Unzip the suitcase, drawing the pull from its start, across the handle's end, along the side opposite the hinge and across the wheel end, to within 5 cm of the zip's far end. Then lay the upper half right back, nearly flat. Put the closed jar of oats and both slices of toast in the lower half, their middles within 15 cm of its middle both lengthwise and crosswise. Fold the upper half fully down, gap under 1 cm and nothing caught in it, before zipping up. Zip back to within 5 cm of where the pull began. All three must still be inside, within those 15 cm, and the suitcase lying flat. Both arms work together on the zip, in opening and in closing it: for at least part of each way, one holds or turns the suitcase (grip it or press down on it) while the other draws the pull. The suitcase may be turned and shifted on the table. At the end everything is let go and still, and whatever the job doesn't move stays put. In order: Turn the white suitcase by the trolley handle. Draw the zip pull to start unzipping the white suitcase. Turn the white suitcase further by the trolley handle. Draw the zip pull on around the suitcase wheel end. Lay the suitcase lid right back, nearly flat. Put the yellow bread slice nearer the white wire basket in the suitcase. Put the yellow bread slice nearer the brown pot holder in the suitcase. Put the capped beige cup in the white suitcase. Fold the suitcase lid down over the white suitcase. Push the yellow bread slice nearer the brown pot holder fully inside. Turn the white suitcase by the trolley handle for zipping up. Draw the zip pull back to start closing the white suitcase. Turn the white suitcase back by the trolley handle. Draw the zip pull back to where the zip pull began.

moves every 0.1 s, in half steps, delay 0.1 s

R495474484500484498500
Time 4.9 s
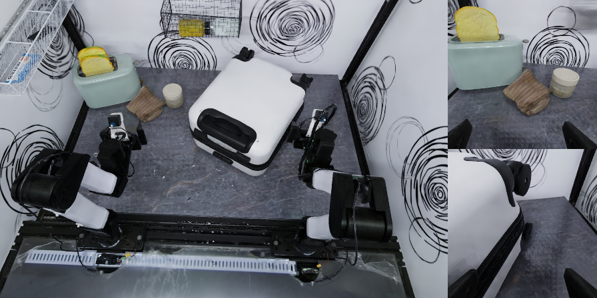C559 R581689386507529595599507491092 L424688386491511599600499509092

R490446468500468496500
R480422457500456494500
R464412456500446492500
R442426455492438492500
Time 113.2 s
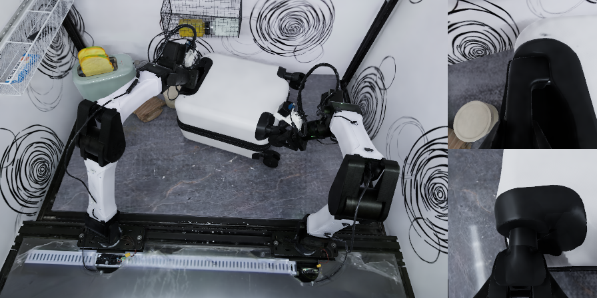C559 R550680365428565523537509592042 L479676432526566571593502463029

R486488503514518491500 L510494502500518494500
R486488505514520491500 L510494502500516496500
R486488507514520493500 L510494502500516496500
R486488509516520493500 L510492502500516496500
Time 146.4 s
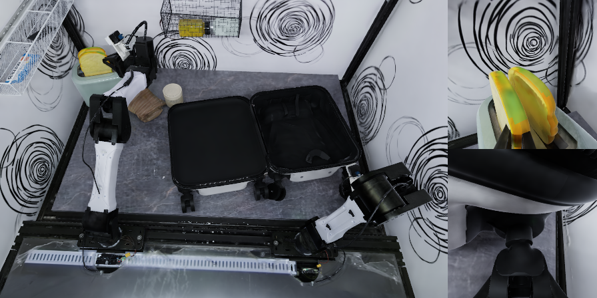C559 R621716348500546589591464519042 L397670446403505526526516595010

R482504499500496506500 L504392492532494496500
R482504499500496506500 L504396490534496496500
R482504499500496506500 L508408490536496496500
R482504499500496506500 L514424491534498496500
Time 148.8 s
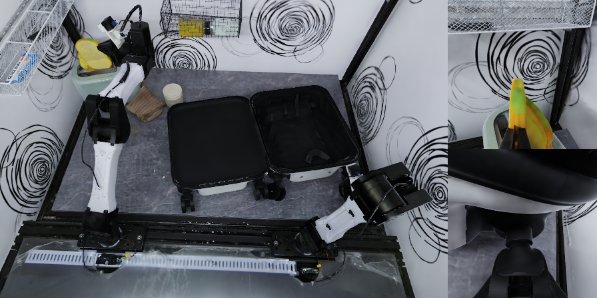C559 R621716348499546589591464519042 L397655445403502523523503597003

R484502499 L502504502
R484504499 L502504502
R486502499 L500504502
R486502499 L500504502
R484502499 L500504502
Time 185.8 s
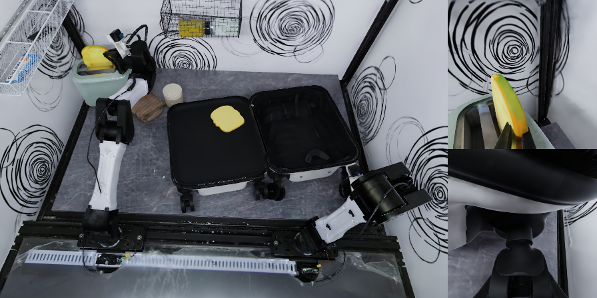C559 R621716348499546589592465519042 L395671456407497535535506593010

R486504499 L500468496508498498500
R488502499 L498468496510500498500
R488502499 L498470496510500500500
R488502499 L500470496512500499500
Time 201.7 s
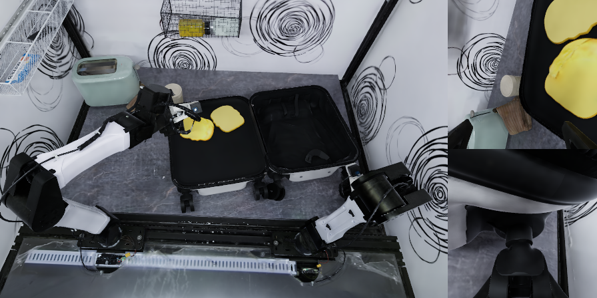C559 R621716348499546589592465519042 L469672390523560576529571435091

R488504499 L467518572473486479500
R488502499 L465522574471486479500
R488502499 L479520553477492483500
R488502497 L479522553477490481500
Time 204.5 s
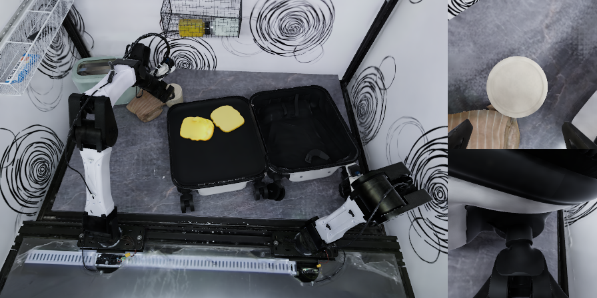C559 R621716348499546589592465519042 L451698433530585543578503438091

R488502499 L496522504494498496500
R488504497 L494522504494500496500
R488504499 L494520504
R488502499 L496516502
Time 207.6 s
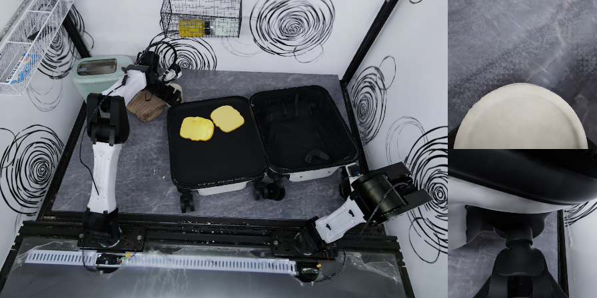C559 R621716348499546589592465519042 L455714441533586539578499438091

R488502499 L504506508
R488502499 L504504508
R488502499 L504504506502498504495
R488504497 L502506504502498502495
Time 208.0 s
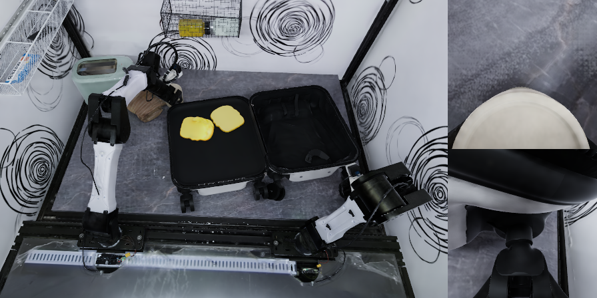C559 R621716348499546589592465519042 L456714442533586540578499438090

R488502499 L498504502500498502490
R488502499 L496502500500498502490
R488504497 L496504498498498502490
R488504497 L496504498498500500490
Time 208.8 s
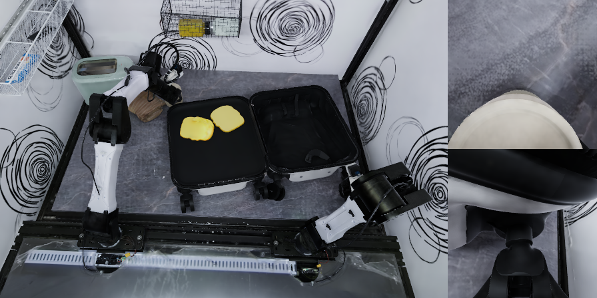C559 R621716348499546589592465519042 L456715442531585541579501439077

R488504497 L498502498498500500505
R488504497 L498502496
R488504497 L498502496
R488504497 L498502496
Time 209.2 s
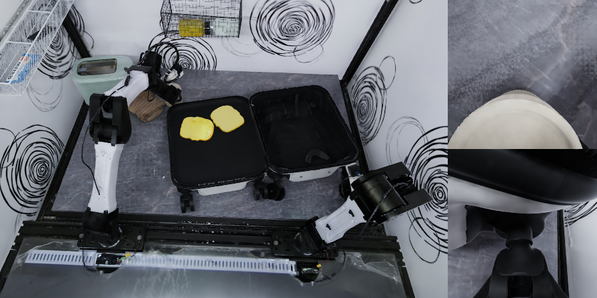C559 R621716348499546589592465519042 L456715442531586541579501439077

R486504497 L498502496
R488504497 L500502496
R488502499 L500502496
R488502499 L500502496
R488504497 L500502496
R488502499
R488502499 L500502496
R488504497
R488502499 L500484496
R488502499 L500468496
R488502499 L500444496
R488502499 L500422498
R488502497 L500394504506500500500
R488502499 L500380502510500500500
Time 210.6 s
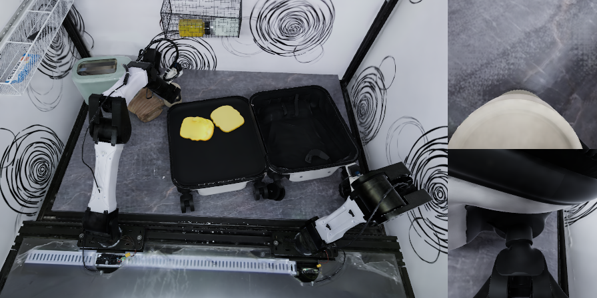C559 R621716348499546589592465519042 L456710440531587537579499439077

R488504499 L503370482508500500500
R488504497 L506364464508500500500
R488502497 L517356439510500498500
R488502499 L520364457516500497500
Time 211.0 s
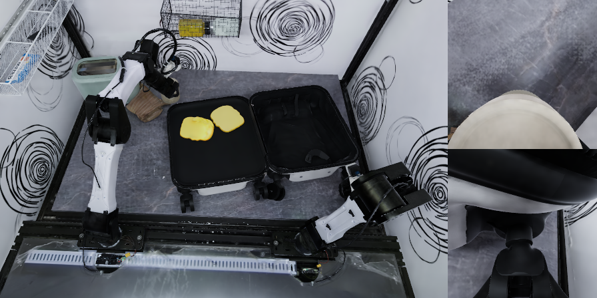C559 R621716348499546589592465519042 L455701437530589534579497439077

R488504499 L531364446518498495500
R488504497 L539392446518496495500
R488504497 L543420432512494497500
R488504499 L543424444516494497500
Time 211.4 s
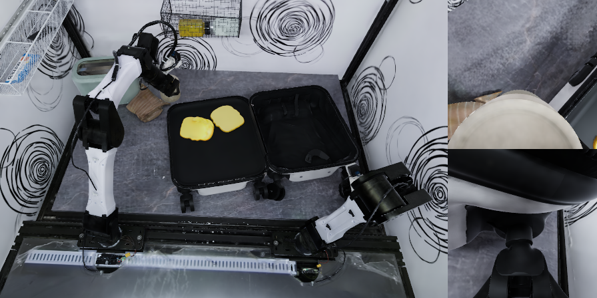C559 R621716348499546589592465519042 L459689425529589534579497439077

R488504497 L548420454522492495500
R488504497 L548420456524490495500
R488502499 L544422458524488493500
R488504497 L546424458524488493500
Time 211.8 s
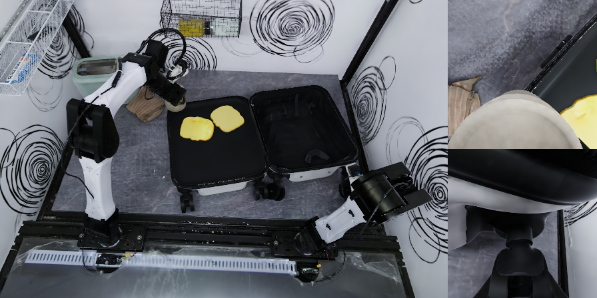C559 R621716348499546589592465519042 L466686413527590533580498440077

R488504497 L548428456524488493500
R488504497 L544432458522488493500
R488504499 L548434456522488493500
R488504497 L548436454522486491500
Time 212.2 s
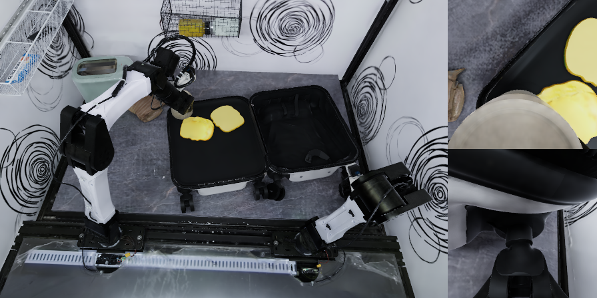C559 R621716348499546589592465519042 L473684402525590535582500442077

R488504497 L544438456522486491500
R488504497 L546438452520486491500
R488502499 L548438454522484491500
R488502499 L544442456520484491500
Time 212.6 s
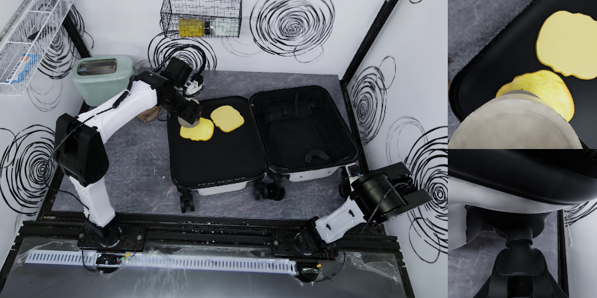C559 R621716348499546589592465519042 L480682391523590537583501444077

R488504497 L544444452520484491500
R488504497 L544444450520484491500
R488504497 L538446452518484491500
R488504497 L540446448518484489500
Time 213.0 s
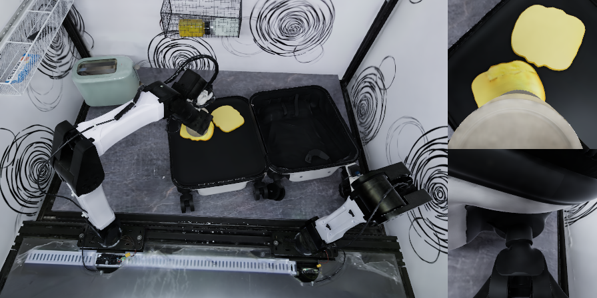C559 R621716348499546589592465519042 L488680380521589540585504447077

R488504497 L537448446516482489500
R488504497 L533452446514482491500
R488504497 L537454444514478491500
R488504497 L537456444512474491500
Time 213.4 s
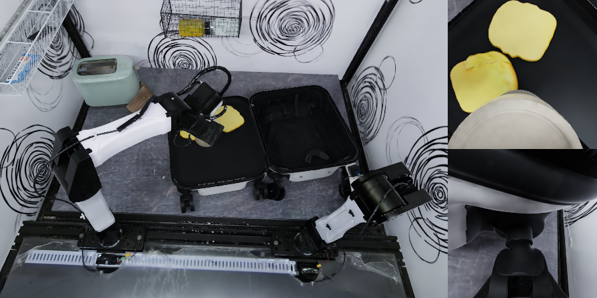C559 R621716348499546589592465520042 L496678370520588543586504450077

R486504497 L532454454514474489500
R486504497 L529474471513472487500
R488504499 L525496485511470487500
R490502498 L516518499511474487500
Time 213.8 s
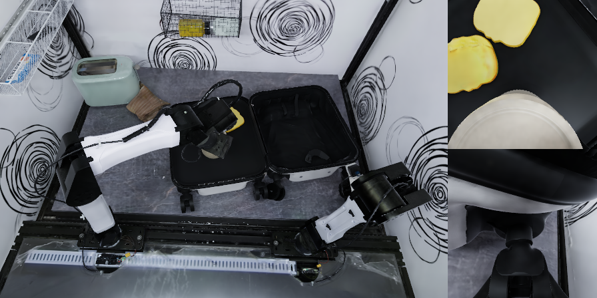C559 R621716348499546589592465520042 L501678360517588545590505457077

R488502499 L510538508510482492500
R488504497 L507528514510488492500
R488504497 L513514519512492489500
R488502499 L517504521513494487500
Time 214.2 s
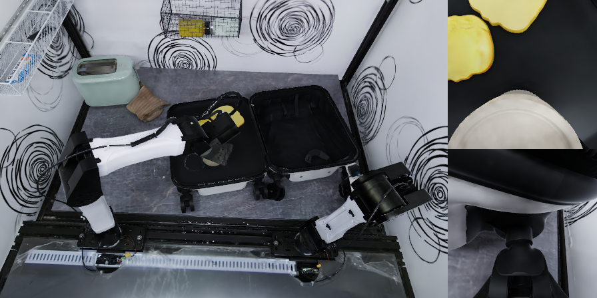C559 R621716348499546589592465520042 L501686357513589545593505463077

R488502499 L517502521514494489500
R488502499 L513502519514494491500
R488502499 L513500519514494491500
R488504497 L511500518512496491500
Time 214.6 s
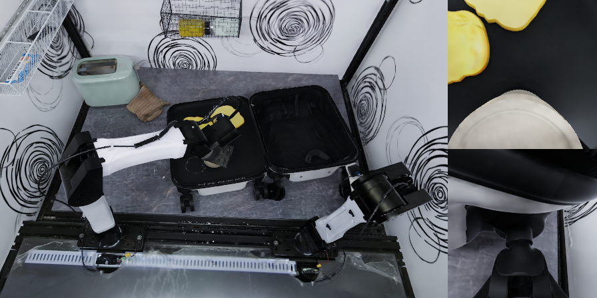C559 R621716348499546589592465520042 L501690358514588546593504464077

R488502499 L513496515512496491500
R488502499 L513496515512496491500
R488502499 L509502514510496494500
R488502499 L507508512510498496500
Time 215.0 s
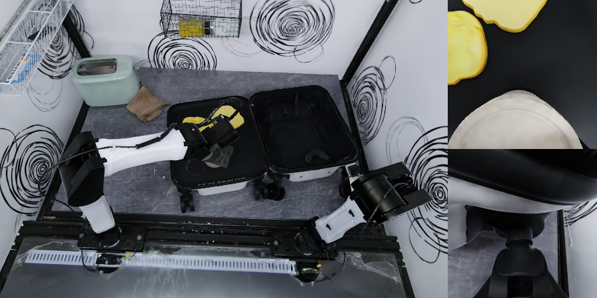C559 R621716348499546589592465519042 L502691359515587547593503465077

R488502499 L504506508508498498500
R488502499 L502506506
R488502499 L498506502
R488502499 L498506500
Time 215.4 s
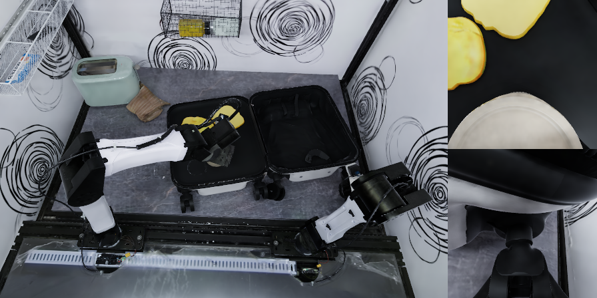C559 R621716348499546589592465520042 L503691360517585550594502465077

R488502499 L498506500
R488502499 L498506500
R488502499 L496506500
R488502499 L496506498
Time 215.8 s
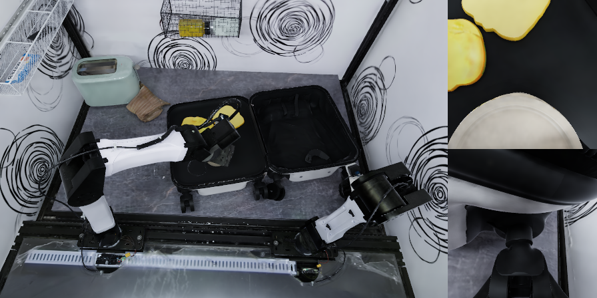C559 R621716348499546589592465520042 L503691360517584551594501466077

R490502498 L496506496
R490502498 L496506496
R488502499 L494506496
R488504497 L496506496
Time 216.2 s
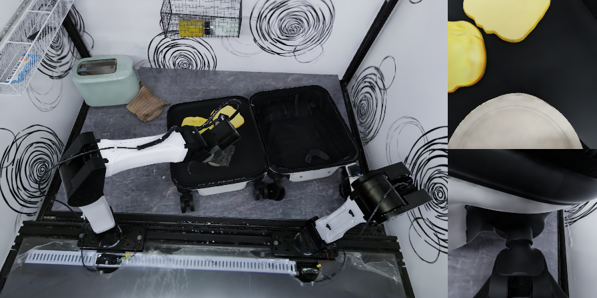C559 R621716348499546589592465520042 L504691361517584552594502466077

R488502497 L496506496
R488502499 L496506496496500502515
R488504499 L496504496496500502515
R488502499 L500500498498500500510
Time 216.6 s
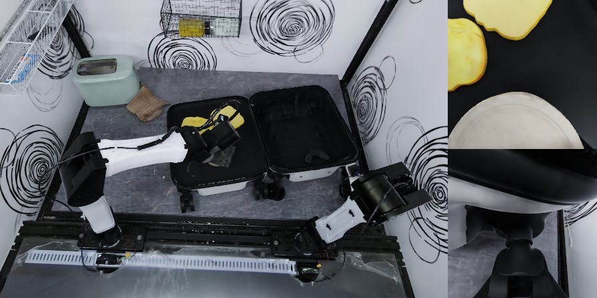C559 R621716348499546589592465520042 L502693360515585551594504466086

R488502499 L514482505502500492500
R488502497 L516476509504500490500
R488502499 L516476509504500490500
R488502499 L514462501506500490500
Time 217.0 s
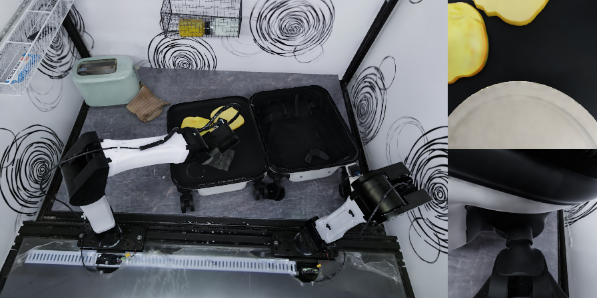C559 R621716348499546589592465520042 L501695359512586549594506466091

R488502499 L510448492506500490500
R488502499 L501436480504500492500
R488502499 L492424468504500494500
R490502498 L484410463504498496500
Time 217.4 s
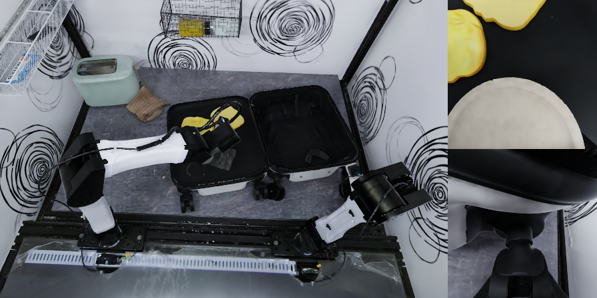C559 R621716348499546589592465520042 L502691357515586549594504465091

R490502498 L478406457
R488502499 L451408480508504496500
R486504497 L426412506512512493500
R488504497 L411432532514518493495
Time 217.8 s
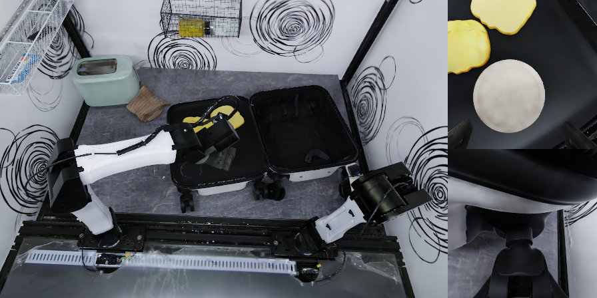C559 R621716348499546589592465520042 L501677352520584550593500462091

R488502499 L412456548514524493495
R490502498 L426476554512530495490
R488502499 L464490534508528498490
R488502499 L474484535512530493490
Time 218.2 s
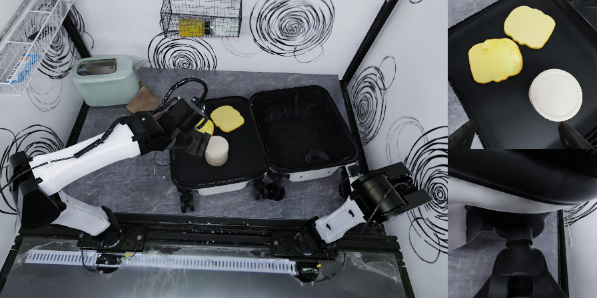C559 R621716348499546589592465520042 L485670360526581553590499457081

R488504497 L470480539514532491490
R488502499 L450476552516532489490
R488502499 L466474540514524489490
R488502497 L476474535516530489490
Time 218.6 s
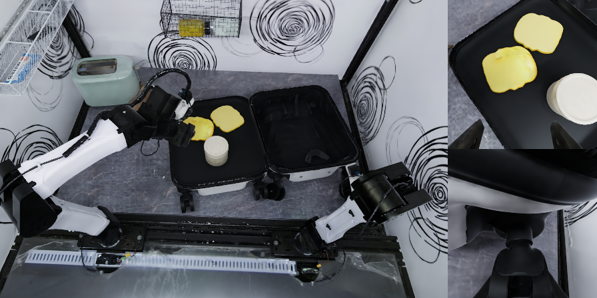C559 R621716348499546589592465520042 L477669367532579553586498450067

R488502499 L476478537516532489490
R488502499 L454478552516532489490
R488502499 L470478537516526489490
R490502498 L476474535516530489490
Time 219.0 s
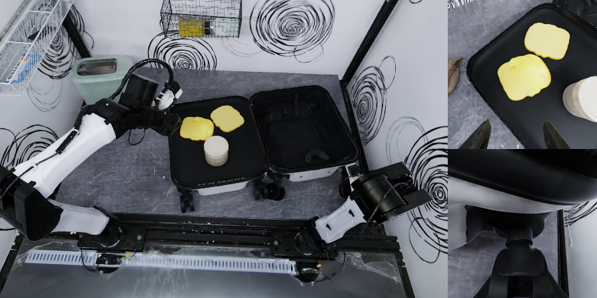C559 R621716348499546589592465520042 L468667375539576552582497443052

R488502499 L476474539518534489494
R488502499 L459472554519534487500
R488502497 L474474545518528489500
R490502498 L482466543519532487500
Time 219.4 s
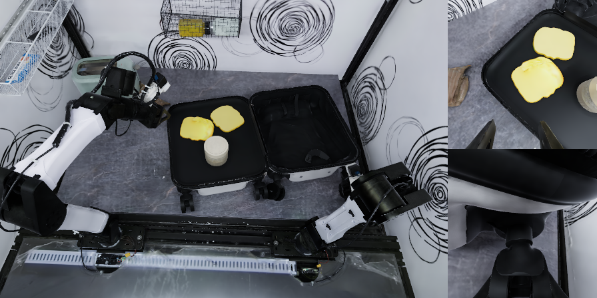C559 R621716348499546589592465520042 L460666382547572551576496435045

R488502499 L478462547521536487500
R488504497 L465460556521534485500
R488504497 L472470541518528489500
R488502499 L485476525516530489500
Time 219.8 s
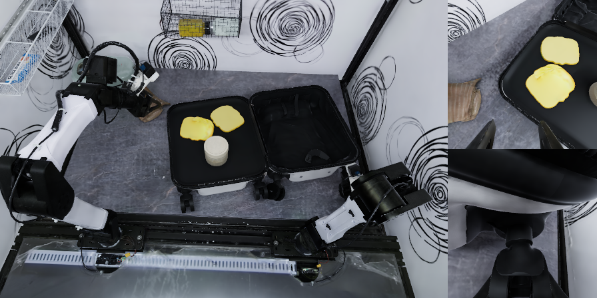C559 R621716348499546589592465520042 L453663391555567550569497428045

R488502499 L491478516514528489500
R488502497 L489476521512524489500
R488502499 L483480519510520492500
R488502499 L491482514510518492500
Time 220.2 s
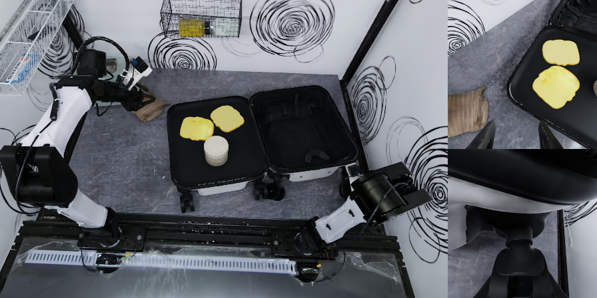C559 R621716348499546589592465520042 L449662395562563548562498422045

R488502499 L494484508508516492500
R490502498 L494486508508514492500
R490502498 L494484508506514492500
R488502499 L492486510506512494500
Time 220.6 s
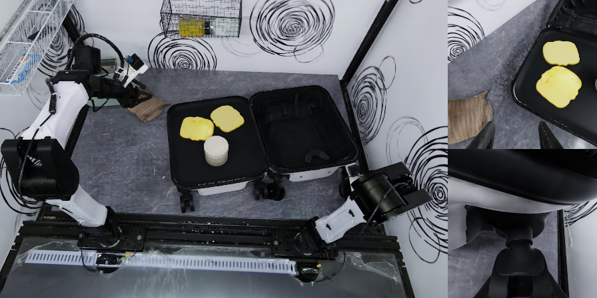C559 R621716348499546589592465520042 L447661397565560546558499419044

R488504497 L492486510506512494500
R488504497 L496488504506510494500
R488502499 L500490500504508494500
R488504497 L504490498504506494500
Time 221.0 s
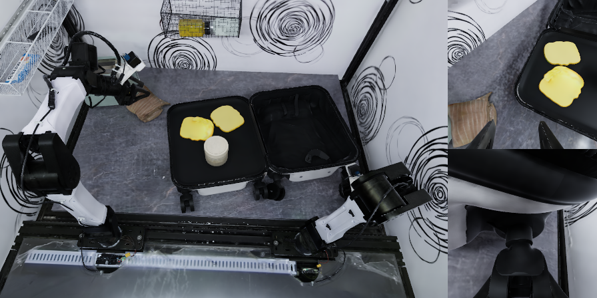C559 R621716348499546589592465520042 L445660399567559545556500417044

R488502497 L504490498502506494500
R488502499 L504490498502506494500
R488504499 L504490500502506494500
R488502499 L502492500502504494500
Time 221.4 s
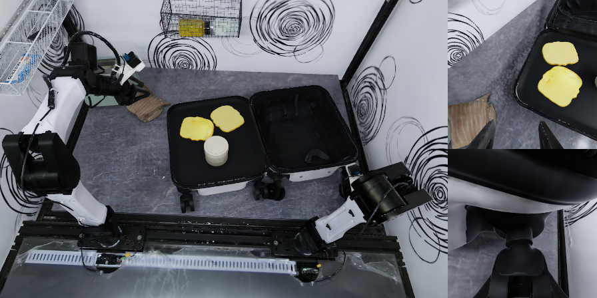C559 R621716348499546589592465520042 L446660399568559544555500416044

R490502498 L500496500
R488502499
R488502497
R488504497
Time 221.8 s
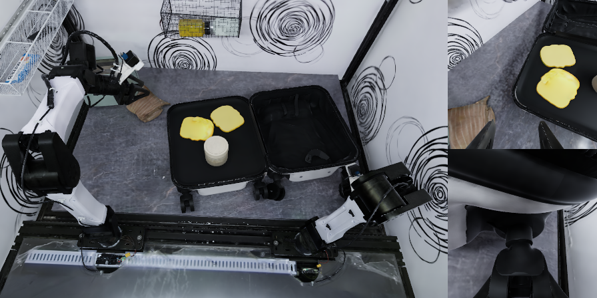C559 R621716348499546589592465520042 L446659399570557544553499415044

R488502499
R488502499
R494484500502498496500
R502464502503498488500
R508442504505496482500
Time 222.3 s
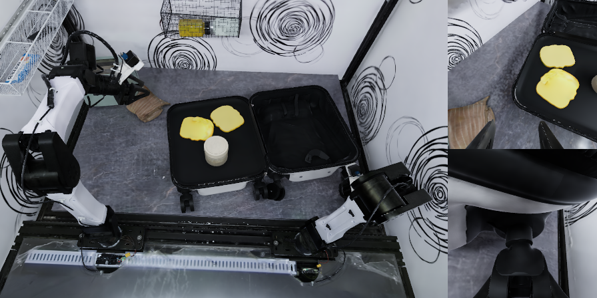C559 R620716348498546589592466520042 L446659399570557543553499415044

R516422509507496472500
R531392517512494463500
R543364526520492455500
R549368530526490455500
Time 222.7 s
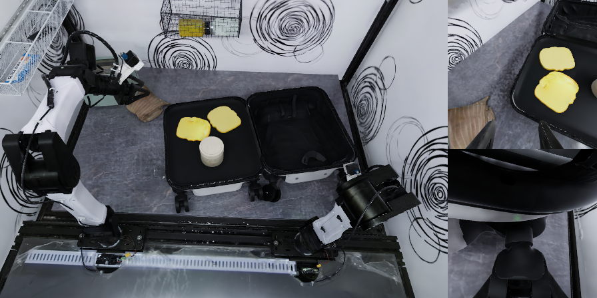C559 R616714346498554584594473520043 L446659399570557543553499415044

R552356534528490457500
R548348534526492463500
R548358532526492463500
R546364532528492461500
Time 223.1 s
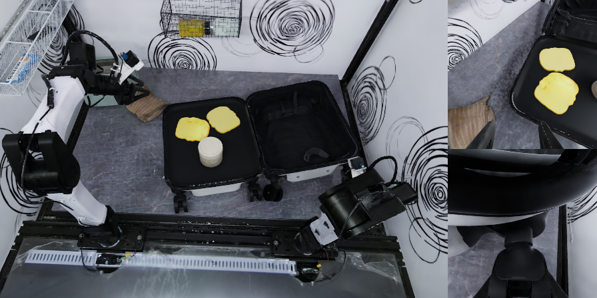C559 R617706346498554584594473520043 L446659399570557543553499415044

R539358530527494469500
R533338530527498475500
R537344530529496469500
R539362530530496465500
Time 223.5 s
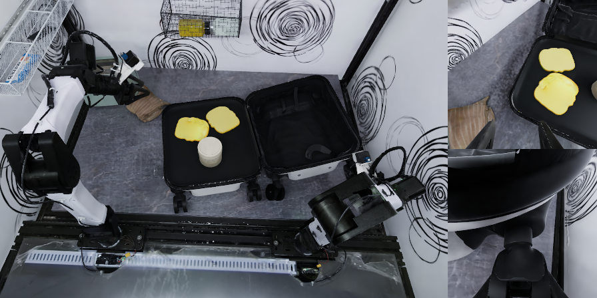C559 R617698347496556583595476521043 L446659399570557543553499415044

R539384526531496469500
R531364527527500473500
R535362528529498469500
R539364528530498463500
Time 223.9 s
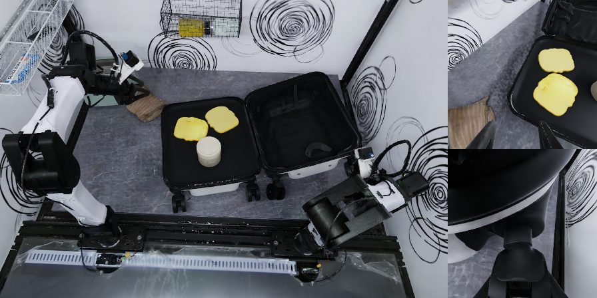C559 R615694347494557582596481520043 L446659399570557543553499415044

R535350528530500467500
R535362526528500467500
R539366528530500465500
R539368528532500462500
